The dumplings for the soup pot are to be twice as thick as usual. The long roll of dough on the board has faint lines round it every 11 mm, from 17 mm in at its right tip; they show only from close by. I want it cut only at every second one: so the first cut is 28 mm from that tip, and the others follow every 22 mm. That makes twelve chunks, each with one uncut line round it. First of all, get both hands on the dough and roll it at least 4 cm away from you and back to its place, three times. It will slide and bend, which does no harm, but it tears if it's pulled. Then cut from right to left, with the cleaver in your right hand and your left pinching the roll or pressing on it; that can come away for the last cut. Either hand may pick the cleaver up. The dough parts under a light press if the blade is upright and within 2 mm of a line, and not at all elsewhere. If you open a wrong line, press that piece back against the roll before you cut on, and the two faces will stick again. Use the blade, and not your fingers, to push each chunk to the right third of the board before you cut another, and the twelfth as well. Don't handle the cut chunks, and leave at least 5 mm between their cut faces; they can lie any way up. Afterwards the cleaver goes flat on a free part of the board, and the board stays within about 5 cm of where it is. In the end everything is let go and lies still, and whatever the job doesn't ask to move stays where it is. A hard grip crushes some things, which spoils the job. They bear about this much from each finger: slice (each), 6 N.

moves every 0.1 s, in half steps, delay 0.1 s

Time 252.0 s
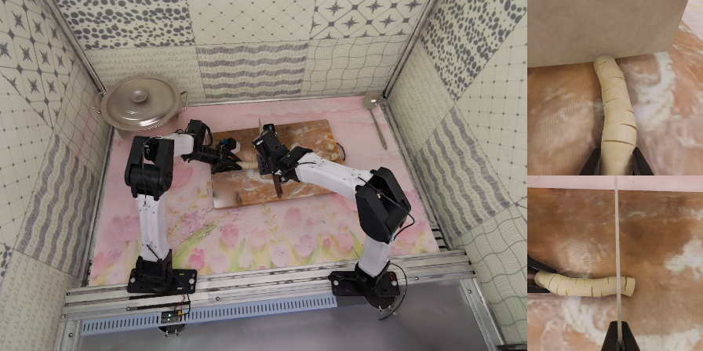C559 R509705389487576563598498522003 L485725395588547499502494400023

R502526496
R502524496
R502522496
R503520494
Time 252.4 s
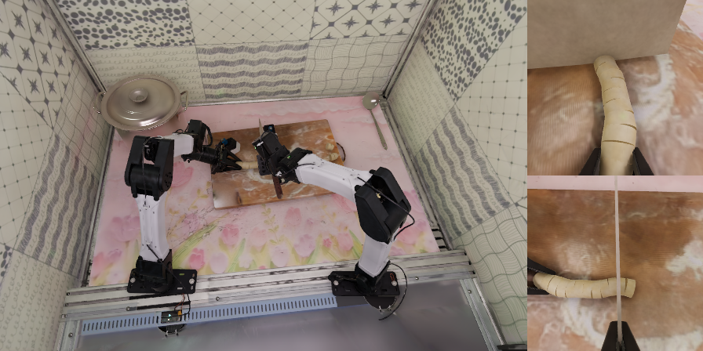C559 R509705389487576564598498522003 L485725395588547499502494400023

R503520494494498497498
R503520494494496497498
R503518494494496497498
R501516494494498497498
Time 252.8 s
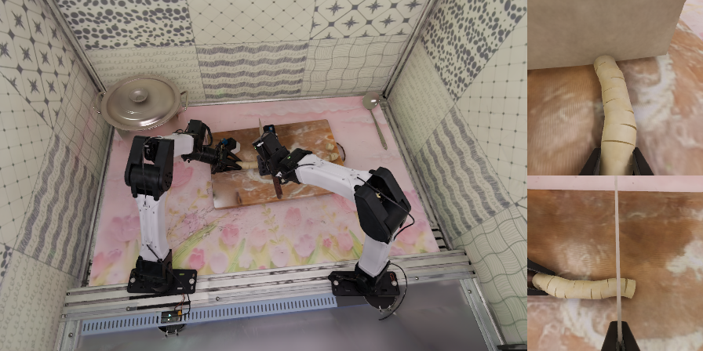C559 R509706390487575565598499522003 L485725395588547499502494400023

R501516494494498497498
R501514492494498497498
R503512492494498497498
R503510492
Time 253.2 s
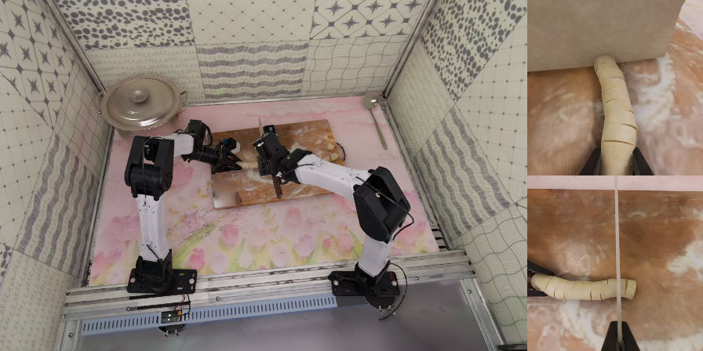C559 R509707390487575564598499522003 L485725395588547499502494400023

R501510492
R501508492
R503508492
R503506492
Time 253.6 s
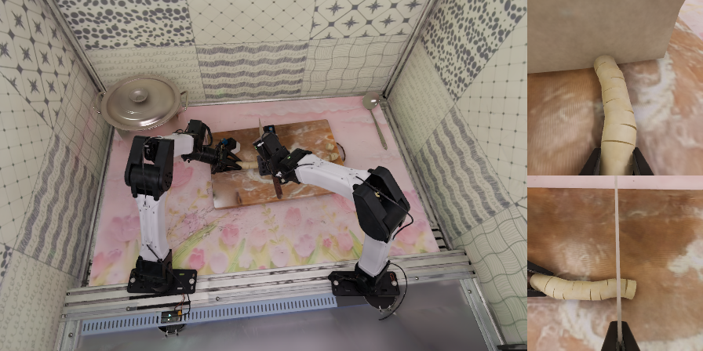C559 R509707390487576564598499522003 L485725395588547499502494400023

R503506492
R503504492
R503502494
R503502494
R502500496
R502500496
R502500496
R502500496
R502500496
R502500496
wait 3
R512498501500492500498
R522496503500484500498
R545496510500470500498
R568494518500462500498
